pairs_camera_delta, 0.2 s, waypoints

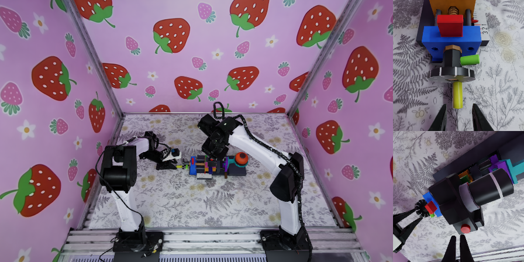R 66 115 822, -15 51 85, 84 52 -17, 5. L -114 178 936, 71 47 53, -3 77 -64, 30. Camera 883, 0 -64 -77

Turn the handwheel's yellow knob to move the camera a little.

R: position x=+0 y=+0 z=+0 rotation rx=+0.0 ry=-0.1 rz=+0.1 grip=+1 | L: position x=+5 y=+1 z=+7 rotation rx=-0.2 ry=-0.6 rz=-0.8 grip=-1
